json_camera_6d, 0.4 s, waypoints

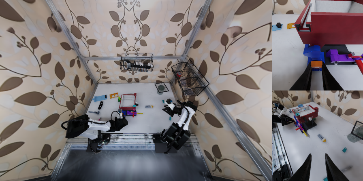R 259 161 745, -64 -3 77, 62 -61 49, 34. L -150 259 869, 5 -35 93, 100 0 -5, 24. Camera 896, -2 -64 -77
{"right": {"position": [0.259, 0.161, 0.745], "rotation": [-0.458, -0.789, -0.409, 0.617, -0.614, 0.492], "gripper": 0.034}, "left": {"position": [-0.150, 0.259, 0.869], "rotation": [-0.016, -0.936, -0.351, 0.999, 0.002, -0.053], "gripper": 0.024}}

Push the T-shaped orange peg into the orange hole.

{"right": {"position": [0.259, 0.160, 0.745], "rotation": [-0.453, -0.790, -0.413, 0.617, -0.612, 0.495], "gripper": 0.034}, "left": {"position": [-0.150, 0.260, 0.873], "rotation": [-0.025, -0.937, -0.347, 0.998, -0.007, -0.055], "gripper": 0.000}}
